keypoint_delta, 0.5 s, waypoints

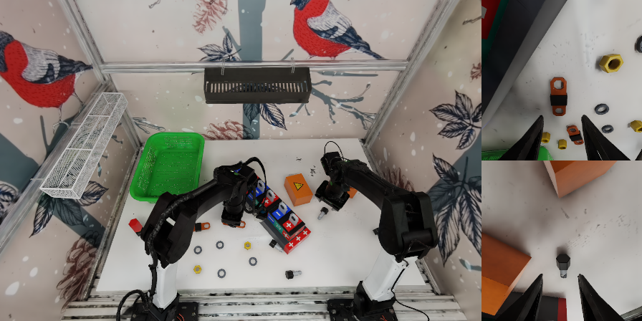R 334 823 467, 6 99 8, 75 1 -67, 46. L -25 826 407, -1 100 1, -21 1 -98, 51. Camera 887, 0 77 64, 100 0 0

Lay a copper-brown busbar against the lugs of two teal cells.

R500500500503500497497500503 L498533510502499503500500494
